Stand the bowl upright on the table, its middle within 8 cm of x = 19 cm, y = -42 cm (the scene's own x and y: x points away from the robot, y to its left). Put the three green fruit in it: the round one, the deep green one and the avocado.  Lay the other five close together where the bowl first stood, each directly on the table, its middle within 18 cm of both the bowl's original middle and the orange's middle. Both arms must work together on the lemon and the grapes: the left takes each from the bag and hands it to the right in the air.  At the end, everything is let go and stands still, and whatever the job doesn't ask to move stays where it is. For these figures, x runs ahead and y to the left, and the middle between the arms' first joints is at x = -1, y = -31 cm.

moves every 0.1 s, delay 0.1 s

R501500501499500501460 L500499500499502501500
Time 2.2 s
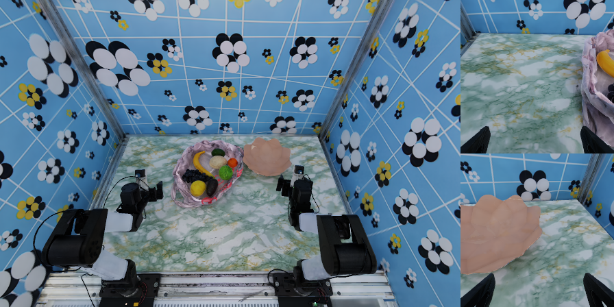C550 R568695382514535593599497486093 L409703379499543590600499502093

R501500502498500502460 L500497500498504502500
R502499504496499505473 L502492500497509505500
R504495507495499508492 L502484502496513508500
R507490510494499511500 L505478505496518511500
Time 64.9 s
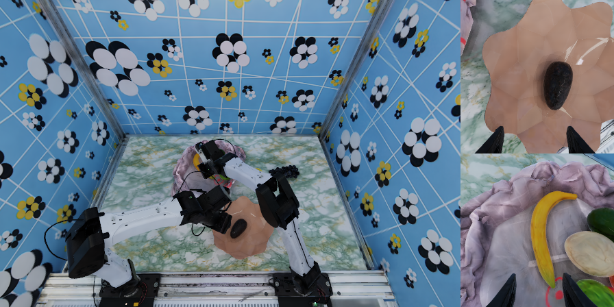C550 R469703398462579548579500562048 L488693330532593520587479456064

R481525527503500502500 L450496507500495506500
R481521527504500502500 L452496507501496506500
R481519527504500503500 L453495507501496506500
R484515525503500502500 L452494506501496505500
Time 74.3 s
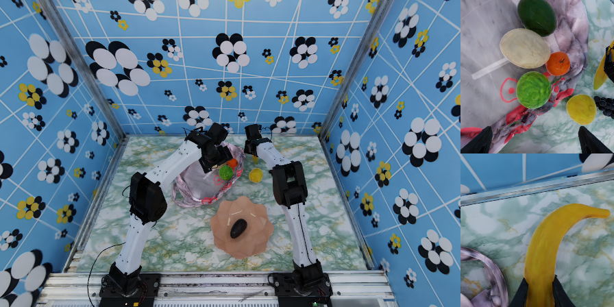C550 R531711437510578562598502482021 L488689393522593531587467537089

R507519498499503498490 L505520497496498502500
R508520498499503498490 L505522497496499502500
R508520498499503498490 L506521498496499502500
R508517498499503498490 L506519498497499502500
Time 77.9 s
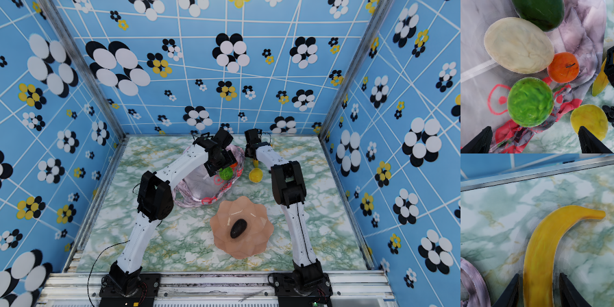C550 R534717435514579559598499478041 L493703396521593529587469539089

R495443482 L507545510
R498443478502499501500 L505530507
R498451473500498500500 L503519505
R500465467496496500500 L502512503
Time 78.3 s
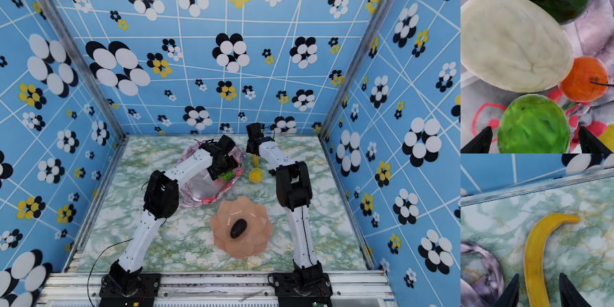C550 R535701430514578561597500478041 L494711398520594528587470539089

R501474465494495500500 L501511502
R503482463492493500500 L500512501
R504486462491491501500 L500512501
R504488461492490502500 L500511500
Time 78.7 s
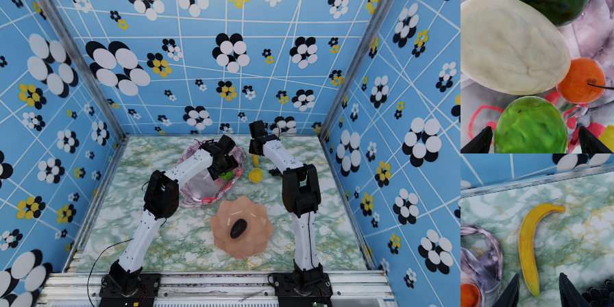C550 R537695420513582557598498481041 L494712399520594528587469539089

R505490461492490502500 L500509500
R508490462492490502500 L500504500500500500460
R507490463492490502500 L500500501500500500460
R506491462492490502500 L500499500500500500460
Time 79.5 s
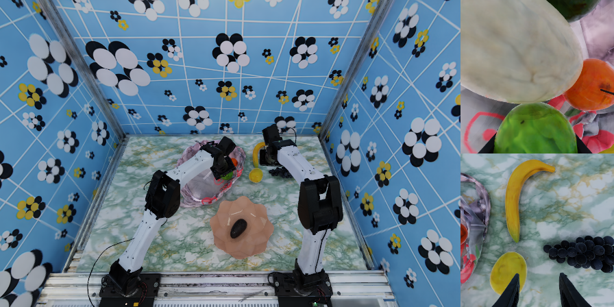C550 R545691399505589545600497494041 L494715399520594528587470539060

R505494459491489502500 L499489499
R505496458490489502500 L498475497
R506496458490490503500 L496462495
R505496462491491503500 L493455491
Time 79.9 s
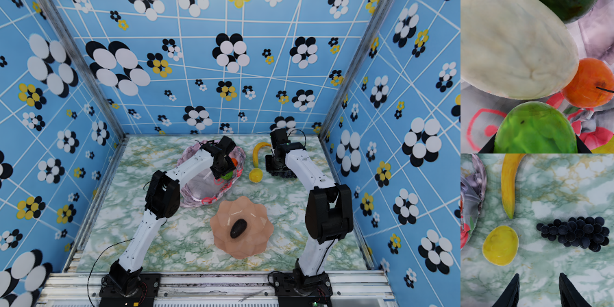C550 R549689388502592538600498501041 L494711399520594528587470539060

R503498466492491503500 L490456487
R500499471493492502500 L488457484
R499500475493493502500 L490456486
R498501479494494502500 L491460488
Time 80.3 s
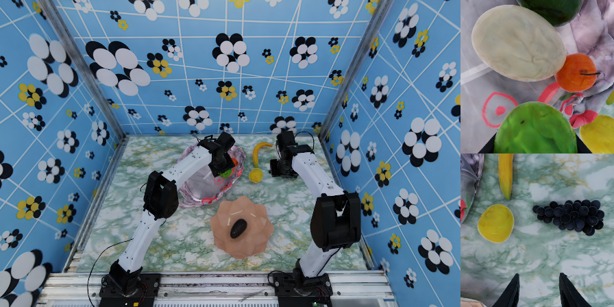C550 R551688381500594533600498506041 L492703396519594527587471540060

R498501481495494503500 L492468488
R498501483496495503500 L492475489
R497500484496495503500 L493477489
R497499486497496503500 L493476490
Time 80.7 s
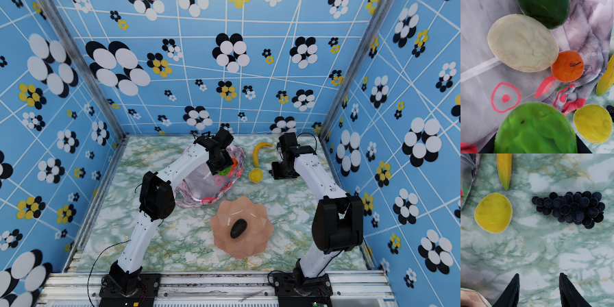C550 R553688378499595531600498508041 L491699395519594527587471540060

R497499486496496503500 L493474490
R497500486496496502500 L493473490
R496500487497496502500 L494475491
R496500488497497502500 L495478493
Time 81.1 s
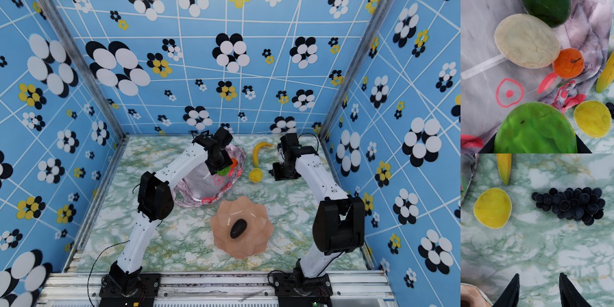C550 R553688377499596530600498509041 L490696393519594527587471540060

R495499490498497503500 L496481494
R495500491498497503500 L496483494
R495500491498497503500 L497483495
R496500491498497502500 L497482495
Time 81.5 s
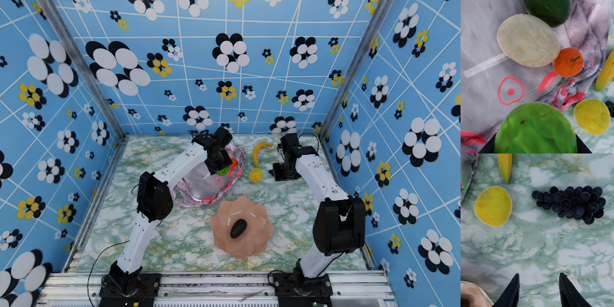C550 R553688376498596529599499510041 L490696393519595526587472540060

R496500493498498502500 L497484496
R497500495 L498489497
R498501497 L499496498
R499501498 L500503499
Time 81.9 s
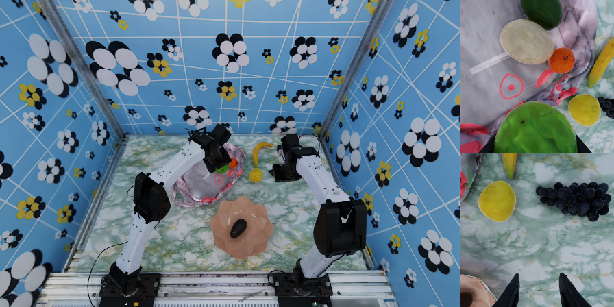C550 R552688375496596528599501512041 L489690392520594528587469539060

L500505499
L501505500
L501504500
L501503501
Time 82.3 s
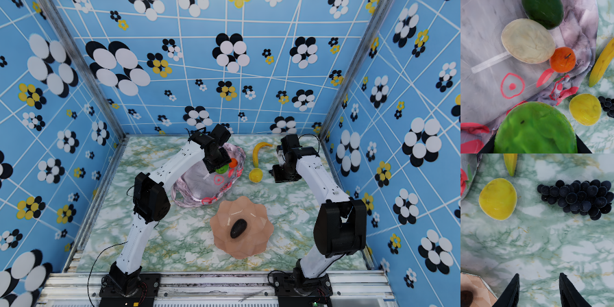C550 R552688374496596527599501512041 L489691392520594528587470539060

L501503501
L501503501
L501503501
L501503501
L501503500
L501503500
L501503501
L501503500
L501503501
L501503501
L501502501
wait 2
L501498500
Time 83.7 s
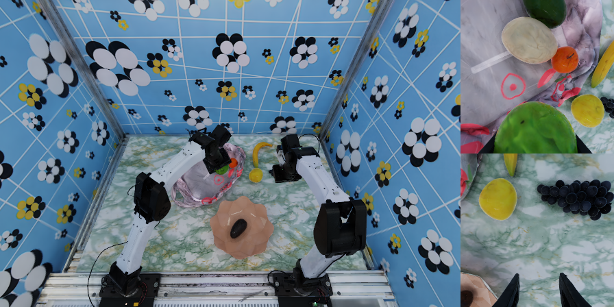C550 R552688374496596527599501512041 L489692392519594527587471540060

L501497500
R497500502501502501523 L501497497501502500490
R495500504501503501523 L501497495501504500490
R490500507501507502512 L501497486502510502490
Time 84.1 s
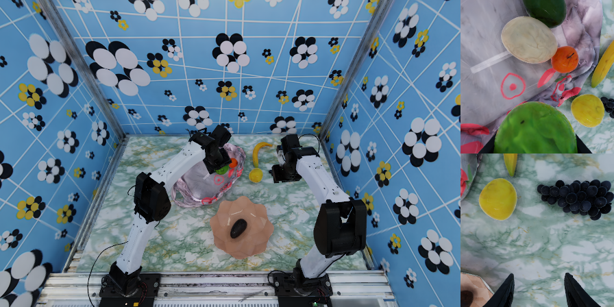C550 R552688374496596527599501511063 L490692391519594527587471539060

R485500511502511504500 L501496477503515503490
R479501516503515505500 L502488468505520503490
R477501521504518505500 L504478466508524501490
R475502526505521505500 L505473467509525500490
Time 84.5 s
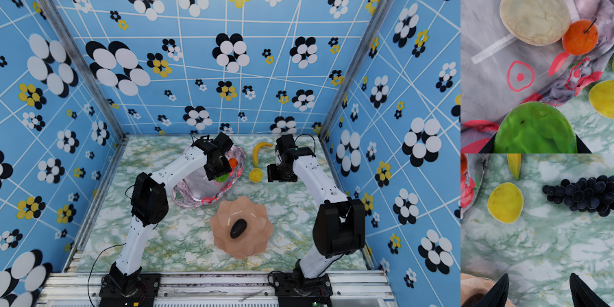C550 R546688375494596528600506501064 L490696382517596522594477525060

R475502528505523506500 L504476467509526501490
R475501528506525506500 L504482467508527502490
R475500529506526506500 L503486465507527503490
R475501529506526506500 L503487464507527503490
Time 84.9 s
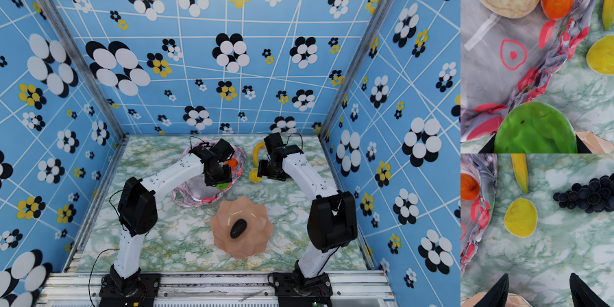C550 R537688380495595532598512482064 L491693370520596522598480499060

R475501529506526506500 L502486464507527503490
R476502528506526506500 L502485464507527502490
R476502528506526506500 L501485464507527502490
R475501528506526506500 L501486464507527503490
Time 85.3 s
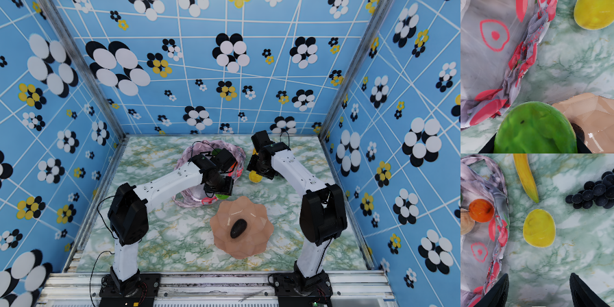C550 R528689385496593536590519462064 L492692358522596520595484472060

R475502528506526506500 L501487463506527503490
R475502527506526505500 L500489463506526503490
R476503526505526505500 L498491462506525503490
R477504525505526505500 L497493463506524503490
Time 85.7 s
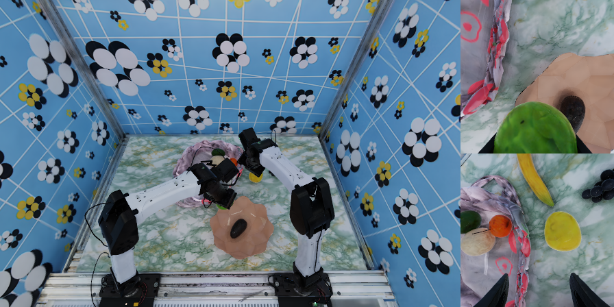C550 R518688392497591541578527444064 L494690346523596517584489447060

R479505523504526504500 L498494464506525503490
R479507521503525504500 L498498471507524503490
R479507521503525504500 L498502477506522503490
R482509519503524503500 L497513486505515502490
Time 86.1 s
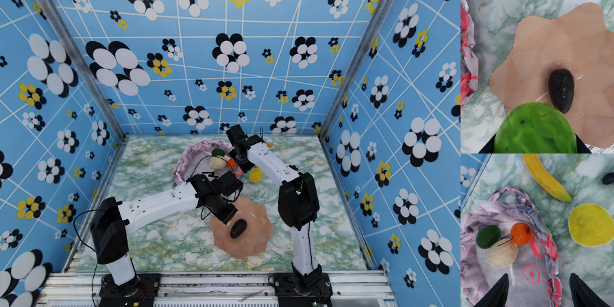C550 R509688399500590544562535430064 L495691335523596514569494428060

R486511516502522502500 L497518494505509500490
R492511513501519500500 L497519498504504499490
R496513512501516500500 L499514501504502498490
R498513510501515499500 L502509503504501497490
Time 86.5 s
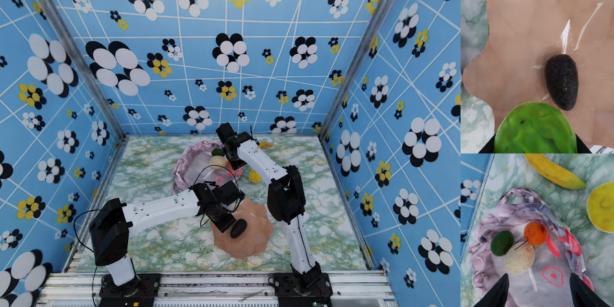C550 R503690403502589546547539421064 L494699333521597513564497424060

R499513509501513498500 L501508503504501497490
R499512508501510498500 L500507502503501498490
R500513507501507497500 L499507501
R502514507501505496500 L499507501
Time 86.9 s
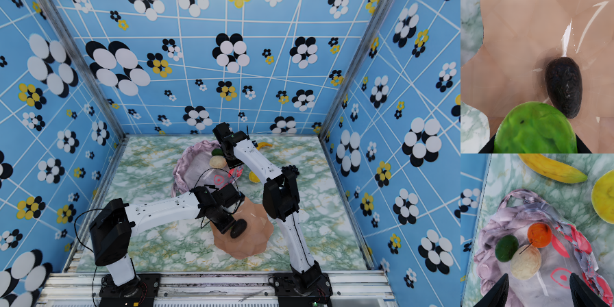C550 R502691404504589546539541417064 L494701333523596515564496423060

R502514510501504496500 L498509500
R501515511501503496500 L497510500
R501514510501502496500 L497509500
R502512508501502496500 L497507500
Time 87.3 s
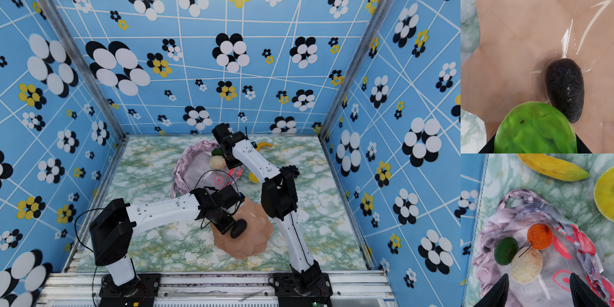C550 R501693406505589545538540417064 L495703333524596515564496423060

R503509507501502496500 L497506500
R503508507501502496500 L497505500
R503508507501502496500 L496505500
R504509506501502496500 L496505500
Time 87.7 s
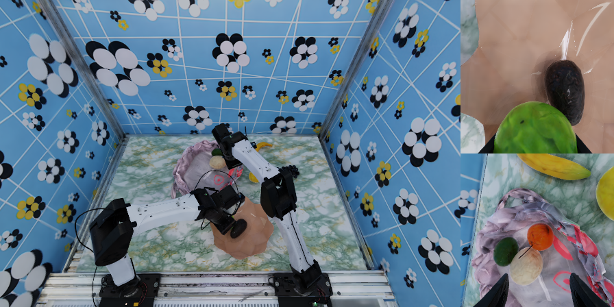C550 R501694407505589546537541417064 L495703333525596516564496423060

R504509503500502496500 L496505499
R503505502500501497500 L496504499
R502501501 L498502500
hold
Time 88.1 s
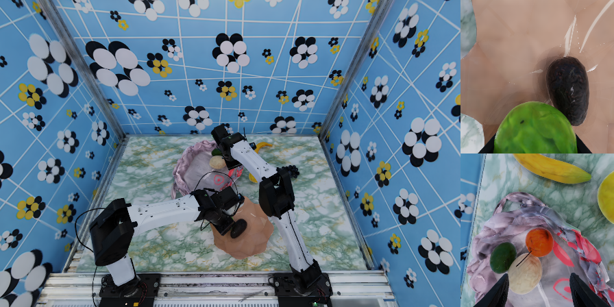C550 R502696407509588546538539416064 L494705333523596516564497423060

hold
hold
hold
R499504503 L500499500500500500521
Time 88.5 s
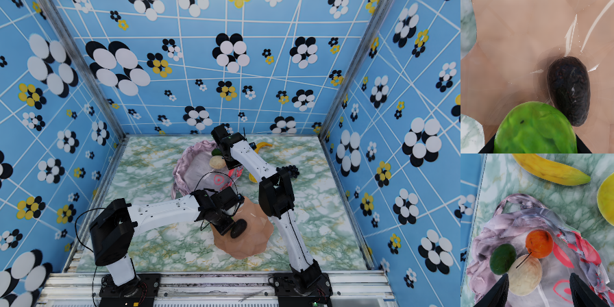C550 R502696407510588546538539416064 L494705333523596516563498423060

R498510506 L500499500500500500521
R498523512 L498494499500500500518
R498536517 L497490498
R499541521 L494479497
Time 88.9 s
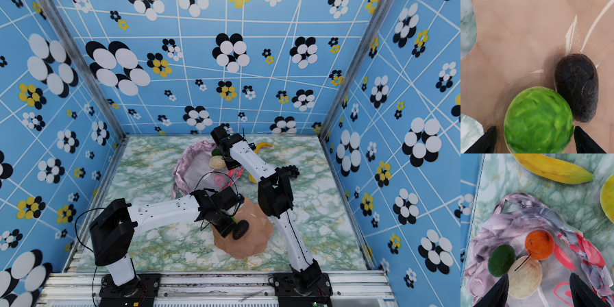C550 R501701409510589545538538416064 L494705333523596516563498423079

R501541523 L491469496
R503533523502499502500 L488460500500499499500
R503526522503499503500 L486456504501497498500
R499515516503498503500 L480463510501495499500
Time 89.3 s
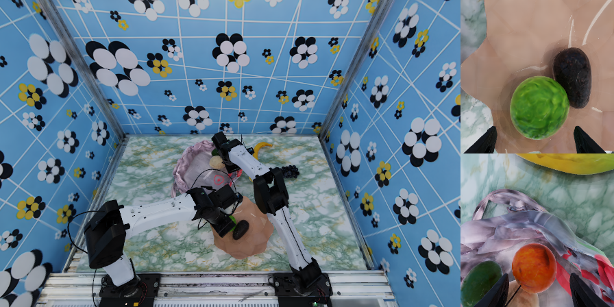C550 R503713414511589545538538415064 L492697332523596516563498423079

R497508511502498503500 L475472515500493500500
R496504506501498503500 L472482522499492501500
R497504504500498502500 L474486525500492501500
R497503504500498502500 L475487526500492500500
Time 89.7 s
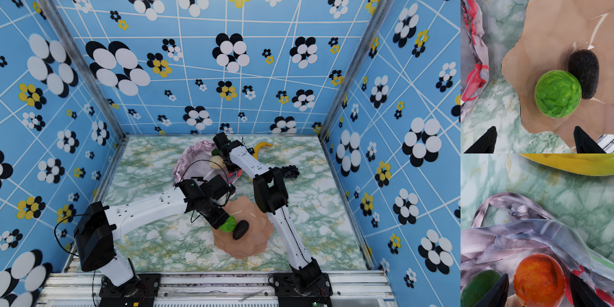C550 R503714416511588546538539416064 L484693339521596518570499428079

R497503504500498502500 L477487525501493499500
R498503503 L478486526501493498500
R498502502 L479486526501493498500
R499501501500499502460 L479485526501493498500
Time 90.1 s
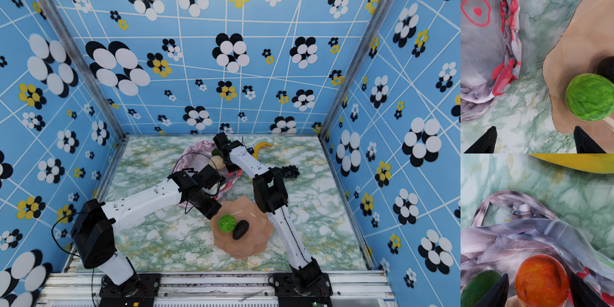C550 R502715417509588546538540417064 L476693347517596520576500435079

R499502500500499501460 L480485526501493498500
R499502499500500500460 L480487525501493498500
R501502498499500500460 L480490525500493498500
R501502497499500500460 L480492525499493499500
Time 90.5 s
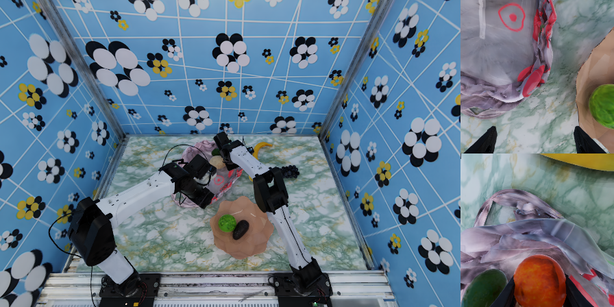C550 R502715417508588547538541417043 L468690356516596524582500442079

R501503497499500499460 L480493526499493499500
R501496498 L480495526499493499500
R501488498 L479497525498493500500
R500474494 L480497525498493500500
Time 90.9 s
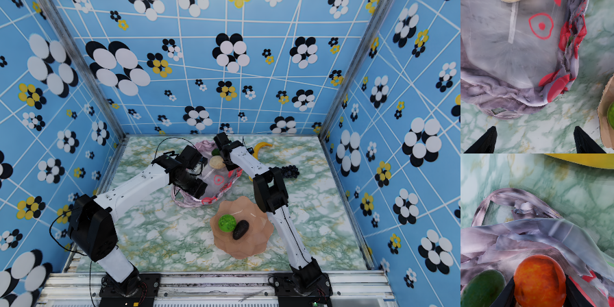C550 R502715417508588546538540417043 L461689364514596526587501450079

R499460490 L481496525499493499500
R498463491 L487497517499495499500
R498459485 L489497514499496499500
R497455481 L491497513498497499500
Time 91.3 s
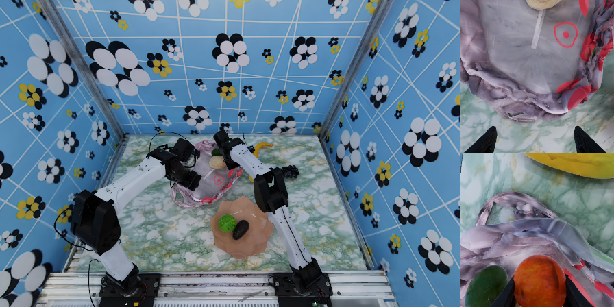C550 R503712415509589544539537416043 L456688371512595527590501456079

R495450479503501501490 L491497513498496499500
R494451481504501502490 L491497512498496499500
R496459483503502501490 L493497508499497499500
R500468485502502500490 L495497507
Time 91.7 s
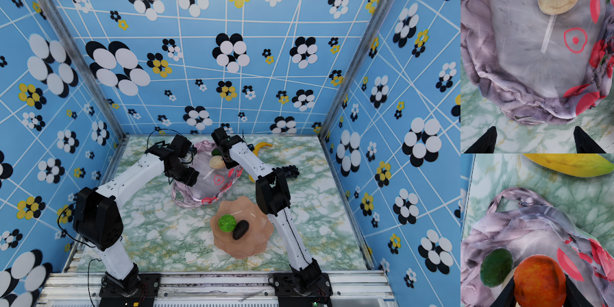C550 R500702410507589545539539417043 L453688375511596528591501459079

R501473487 L495498506
R501473488502502500490 L496497507499498499500
R501471489503502500490 L496498506
R501469489504502500490 L497498506
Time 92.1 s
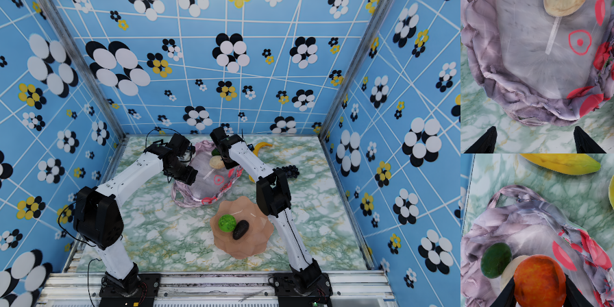C550 R500701408508590543539537416043 L451688376510595528592502460079

R501469490504502500490 L496498506
R501471491504502500490 L497498506499498499500
R502474493504502499490 L498498504
R503477494503502499490 L499498503
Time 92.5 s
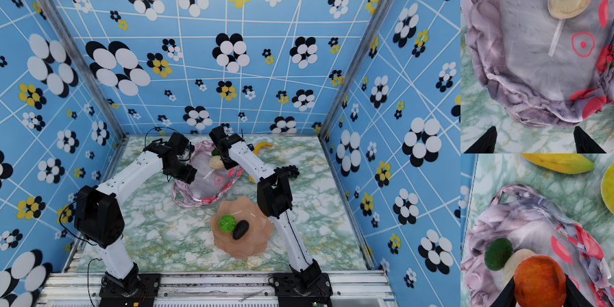C550 R499698406507590544539538416043 L451688377510595528592502461079

R503478495503502499490 L499498503
R503478496504502499490 L499498502
R502477497504502500490 L499498502
R502477498504502500490 L499498502
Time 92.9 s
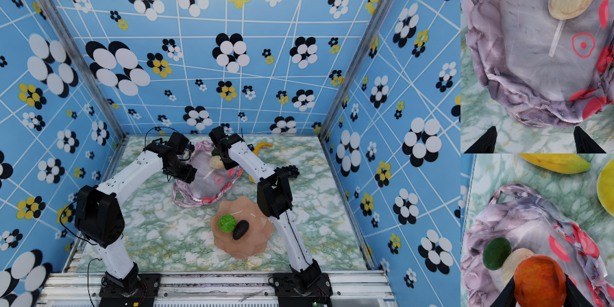C550 R500698405508590543539537416043 L450688377510595528592502461079

R502479498504501500490
R502484499503501500490
R501490501
hold
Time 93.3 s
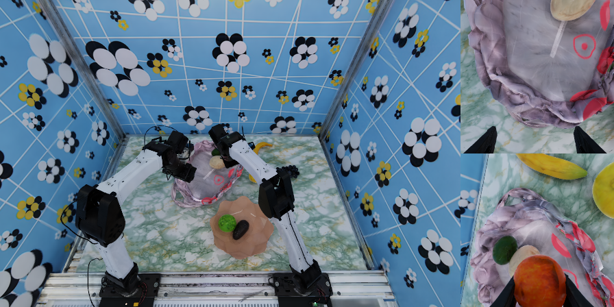C550 R500692405508588546538540416043 L450687378510596527592501462079

R500502501
R499504501
R499505501
R499505501
R499504501
R499504501
R499505501
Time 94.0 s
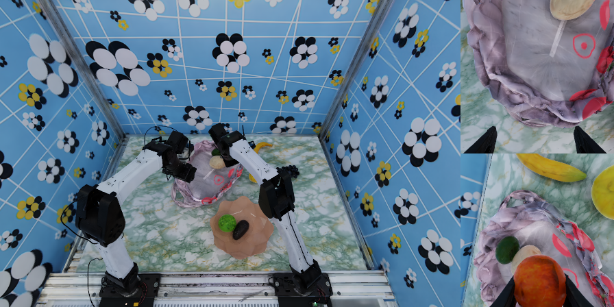C550 R500691405508588547538541417043 L450687378510596527593501462079

R500506500
R500506500
R500506500
R500506500
R500506500
R500504500
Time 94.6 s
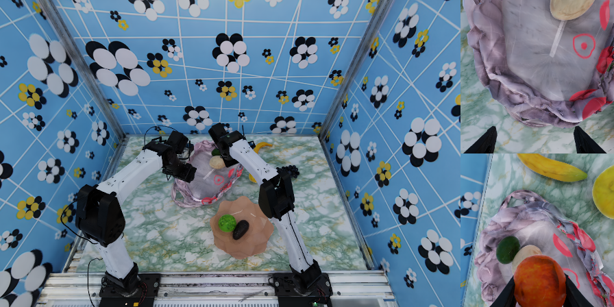C550 R500692405509588546538540417043 L450687378510596527593501462079

R500502500
hold
hold
R504501501500498500490 L503500503501499499500
R508501503500495500490 L505500507501499498500
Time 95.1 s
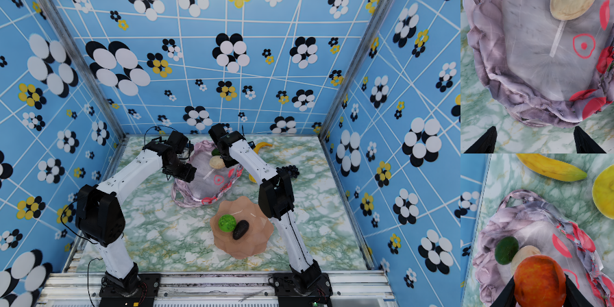C550 R500692405509588546538540416043 L450687378510596527593501462079

R519501506500489500490 L510501513503498496500
R528493511502484501490 L514501518504497495500
R536481517504480503490 L518501522506495493500
R535470522507477506490 L521499525507495492500
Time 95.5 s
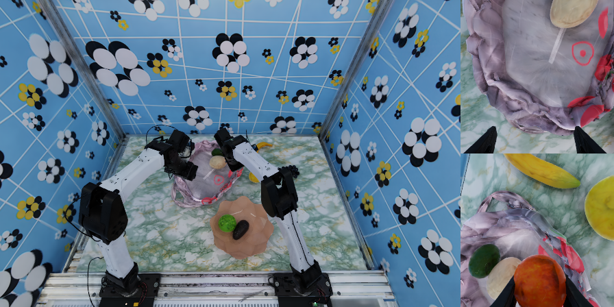C550 R510701405509591540548532418043 L452688382512595529594499466079

R531469523508474506490 L523498527508494491500
R528474520507472505490 L524498528508494491500
R527479518506470504490 L526498528509494491500
R527481517505470504490 L527497528509495491500
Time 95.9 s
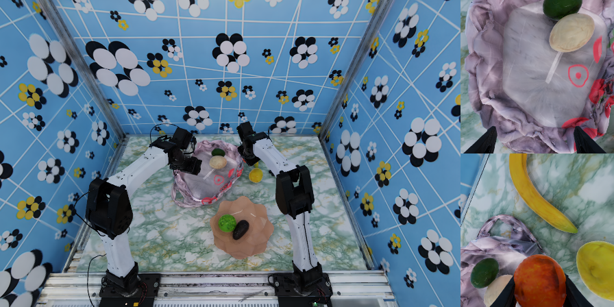C550 R523699412498591542562534430043 L457689390516592536596494472079

R527479516505471504490 L526497528509495491500
R527478516506471504490 L526495529509494490500
R526481517506471504490 L526495529509494490500
R525484517506470504490 L526495529509494490500
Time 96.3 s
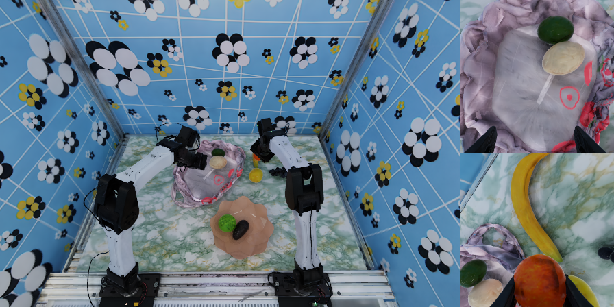C550 R536697417487590541576536446043 L463690397521588542597488478079

R520498514504472504490 L527496530509495491500
R515513508502475503490 L527496530509495491500
R504525502500481503490 L525497528509495491500
R496525501501486503490 L522497525509496492500
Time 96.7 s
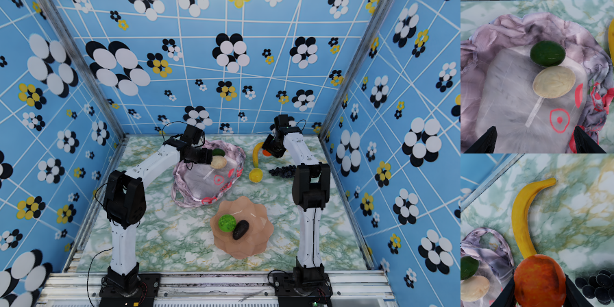C550 R546700421479590539585537462043 L470692406525584548597482482079

R492521501502491504490 L518496521508496493500
R492518503503494504490 L517496520508497494500
R492515505504495504490 L516495519508497495500
R492512506504496504490 L515496517507498496500
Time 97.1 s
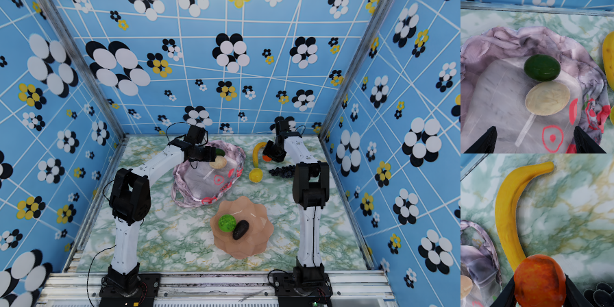C550 R546708420477590536587536466043 L473694410527581552596477485079

R492509505504497504490 L513496514507498497500
R492507505503497504490 L511496513506499498500
R493506504503497504490 L510496512505499499500
R493506504503497504490 L510497512505500499500
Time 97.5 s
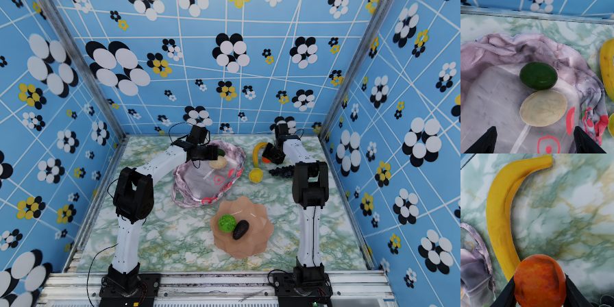C550 R546711420477590537587537466043 L475695413528579554596476486079

R493507503503497504490 L509499510504500499500
R493507503502497504490 L508499508504500500500
R493504503502497504490 L508497507504500499500
R493501503502497504490 L507495506504500499500
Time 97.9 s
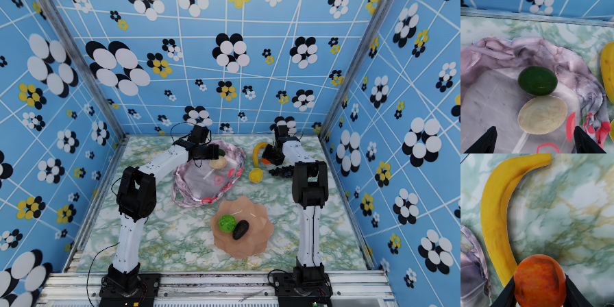C550 R546714420477590537587537467043 L476696415528579555596475487079

R492499502502497504490 L506494505504501499500
R492498502502497504490 L506494505504501500500
R493498502502497504490 L506494504504501500500
R493498501502497504490 L506495504504501500500
